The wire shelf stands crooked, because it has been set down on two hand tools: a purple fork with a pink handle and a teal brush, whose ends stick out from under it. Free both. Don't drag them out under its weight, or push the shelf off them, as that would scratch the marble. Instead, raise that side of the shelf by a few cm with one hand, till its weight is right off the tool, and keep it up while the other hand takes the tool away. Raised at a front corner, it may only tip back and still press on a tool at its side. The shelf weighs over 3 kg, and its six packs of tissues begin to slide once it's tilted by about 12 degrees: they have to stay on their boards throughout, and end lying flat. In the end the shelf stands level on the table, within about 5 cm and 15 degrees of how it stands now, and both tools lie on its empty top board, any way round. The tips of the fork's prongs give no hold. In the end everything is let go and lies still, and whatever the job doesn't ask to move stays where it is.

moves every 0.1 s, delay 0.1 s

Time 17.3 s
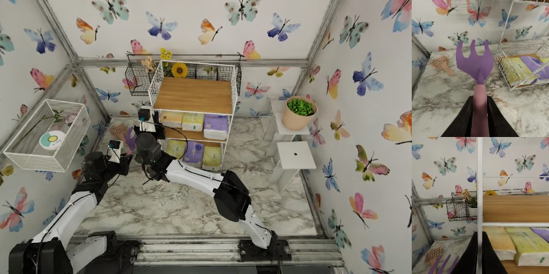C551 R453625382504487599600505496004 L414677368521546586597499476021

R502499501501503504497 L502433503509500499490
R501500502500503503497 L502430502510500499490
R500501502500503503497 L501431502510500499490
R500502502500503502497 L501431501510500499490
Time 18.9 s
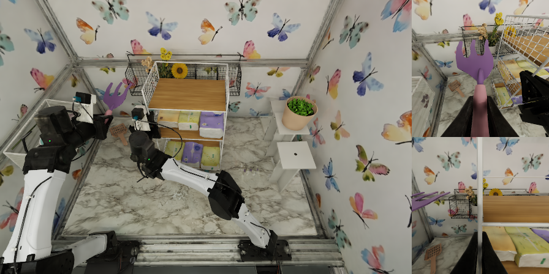C551 R448627384503489599600501497004 L413617372520535592598500479021

R505516505497504496497 L502452495508502498490
R505516505497504496497 L502458494507502498490
R505516505497504496497 L503462494507502498490
R505515505497504496497 L504458495508502499490
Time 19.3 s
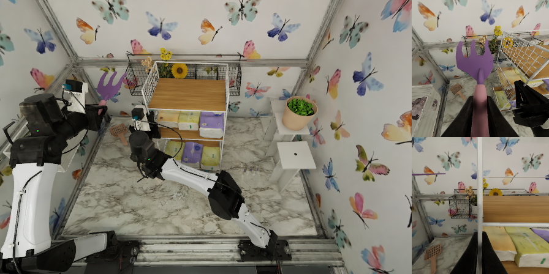C551 R448627384503489599600501497004 L413608372520534592598499479021

R505515505497504496497 L504459494509502499490
R505515505497504496497 L504462493509502499490
R505515505497504496497 L504466494508502499490
R504515504497504496497 L504470495508502499490
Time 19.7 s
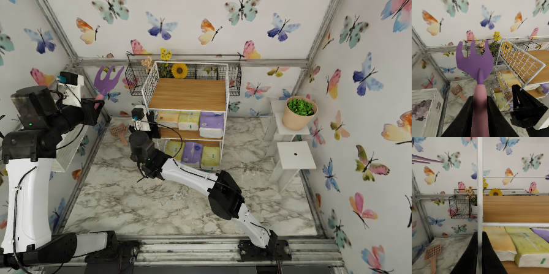C551 R448627384503489599600501497004 L413603372520533592598499479021

R505514504498504497497 L504470495508502499490
R505513504498504497497 L504470494508502499490
R505512504498504498497 L504467494509502499490
R504511503498504498497 L503469494509502499490
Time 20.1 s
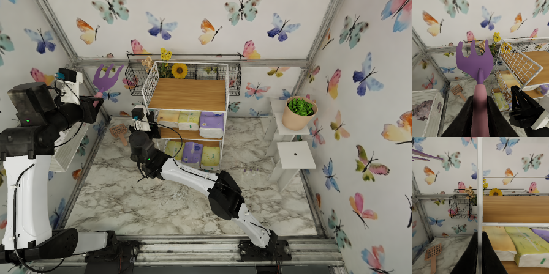C551 R448627384503489599600501497004 L413601372520534592598499480021

R504510503498504498497 L503473494509502499490
R505509503498504499497 L504475494509502499490
R505509503499504499497 L504476495509502499490
R505509503499504499497 L504475495509502499490
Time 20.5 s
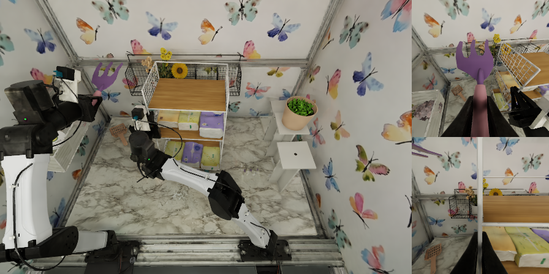C551 R448627384503489599600501497004 L412600372520534592598499480021

R505509503498504499497 L504475495509502499490
R505509503498504499497 L504476495509502500490
R505509503499504499497 L502480496508501500490
R505508502499504499497 L501485497506501500490
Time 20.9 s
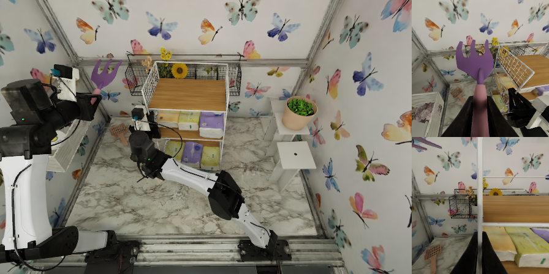C551 R448627384503489599600501497004 L413596372521530593598499478021

R504508502499503499497 L501489497504500500490
R504508502499503499497 L500493497
R504508502499503499497 L500497498
R504508502498503499497
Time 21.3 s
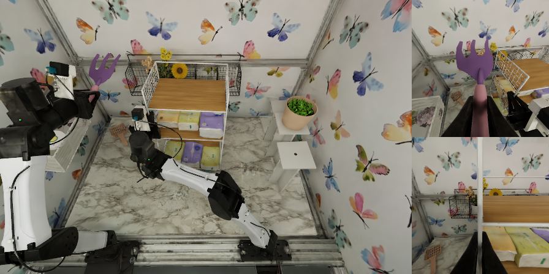C551 R448627384503488599600501497004 L413593371522526594597500478021

R503508502498503499497
R503507501498503499497 L500503501
R502507501498502499497 L500503501
R502507501498502499497 L500503501
R502507501 L500503501
R501507501 L499503501
R501506501 L499503501
R501506501 L499503501
R501506501 L499503501
R501506501 L499503501
R501506501 L499503501
R501506501 L500503501
R501506501 L500503501
R501505501 L500503501
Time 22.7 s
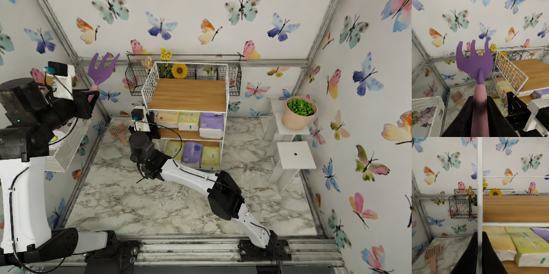C551 R448627384503488599600501497004 L413593371522525594597500478021

R501505502 L500503501
R501505502499501498540 L500503501
R501505501499501498540 L500502501
R498506502499500496536 L499502501
R490511502498496491511 L500502501
R487512503498495489506
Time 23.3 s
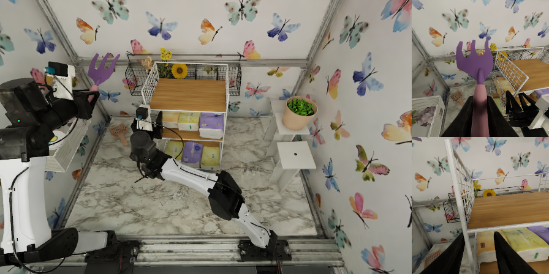C551 R452625383511488599599509490052 L413593371522526594598500478021

R487512503498495490500
R488511502498495491500
R490510502499496492500
R493509502499497494500
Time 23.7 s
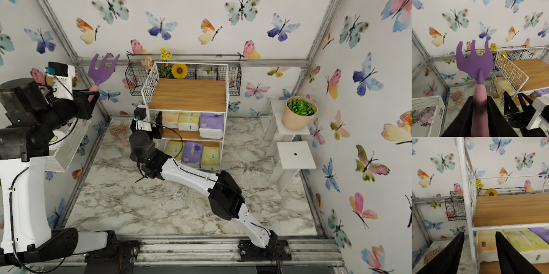C551 R450626384507489599600504494052 L413593371522526594598500478021

R496508501499499497500
R498508499
R499506497
R499506486496501500500 L501499500
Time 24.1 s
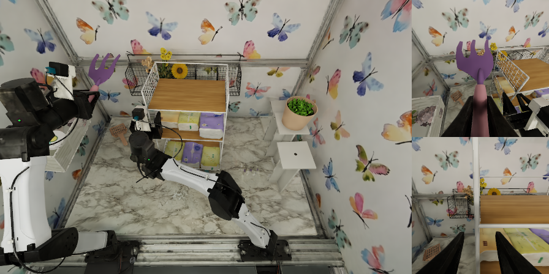C551 R449628384505489599600500495052 L413594371521526594598499478021

R499506475494501501500 L502499500
R505508464491501502500 L514495498500501500490
R510505454489501504500 L527490497499502500490
R521505460491501505500 L539487495
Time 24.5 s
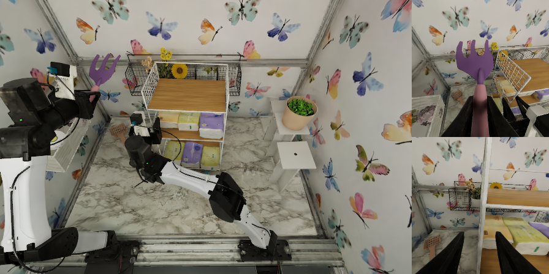C551 R448633377502498600600494498052 L417594371522528593597499477021

R530508471492502506500 L540484493499501501490
R535515481493502505500 L538487492
R525512490495503505500 L521491495498497501490
R525513492496502505500 L520498496497496500490
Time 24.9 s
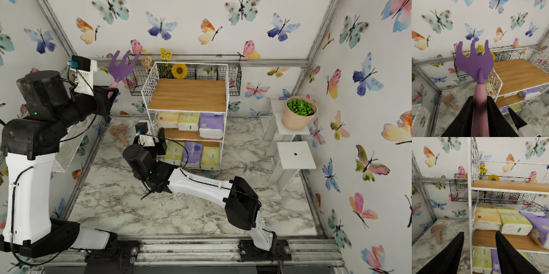C551 R456636368500506600600495501052 L433589370529528592595500470021

R528514492497501505500 L524501496497497500490
R535518491496500504500 L536499495
R527507494498501505500 L526498495499499500490
R526503494498500507500 L522500497499497500490
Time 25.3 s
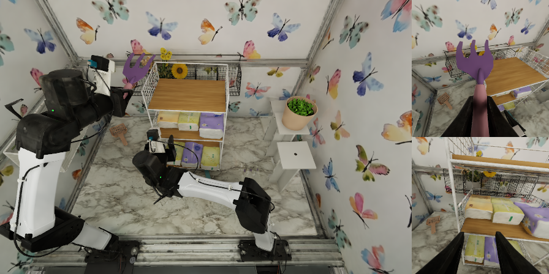C551 R464644366499511599600493502052 L445591369530532590595500468021

R527508493497500507500 L524502496499497500490
R533516491496499505500 L534504495
R524509494497500505500 L525502497
R524510494497500505500 L519508501499497500490
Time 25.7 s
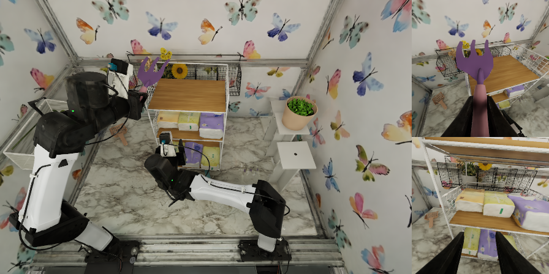C551 R471648364497515599600494504052 L454593368530534589595500468021

R524514493497500505500 L519515505497497501490
R529521491496499504500 L524520506496498501490
R529524492496499504500 L526525514495499501490
R527526492496499505500 L520527522494499501490
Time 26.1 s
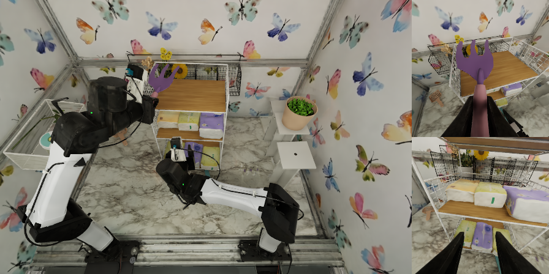C551 R481655361494521597599493508052 L462600369529540587595501468021

R522524493496499505500 L514521524496498500490
R519526493496499506500 L513514529
R518526493497499507500 L512507533
R518525494497499507500 L511501534502500497490
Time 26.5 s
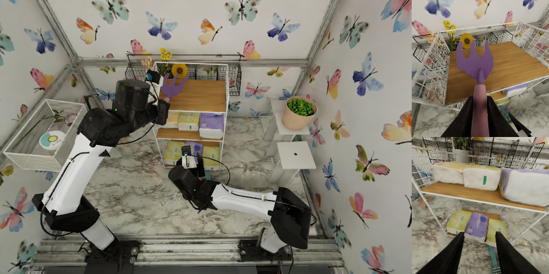C551 R488667358491529595599492511052 L467610377526547584595502469021

R518525494497499507500 L511497532503501497490
R518524495498499507500 L510493527504502497490
R517522495498500507500 L508491521504502497490
R517524495498500507500 L506492516504502497490
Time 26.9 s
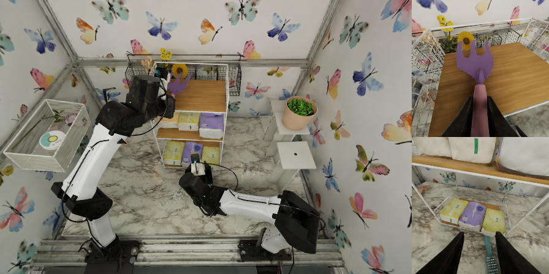C551 R496679355489535593599491515052 L470612387525547585596501471021

R516524495498499507500 L505494512503502498490
R516523495498499507500 L503496508502502499490
R515524495498499507500 L503496508503502499490
R513525495498499508500 L502496506
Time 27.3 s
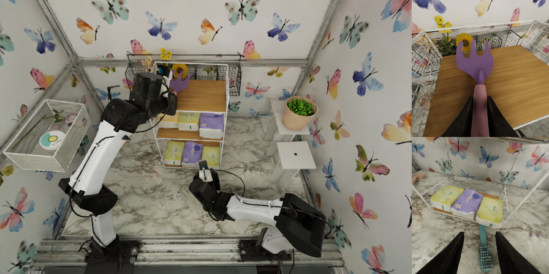C551 R503690352487541590598492518052 L471613389526547584596500471021

R511523496498499508500 L502496506
R509525496498499507500 L501494504
R507526497498499507500 L500491503503501499490
R505525497499500507500 L500491502503501499490
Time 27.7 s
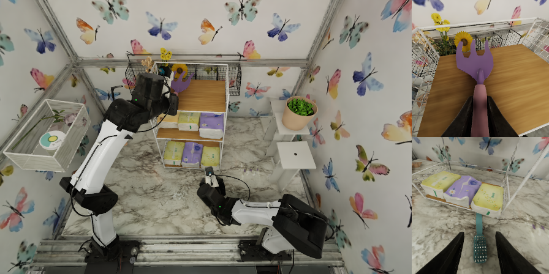C551 R508701350483546587597494522052 L471615391526547584596500470021

R504525498498500506500 L499490500503501499532
R503522498499500506500 L499490498502501499532
R500511501501501506500 L496484489503501499526
R499504502502502506500 L493479480503501499500
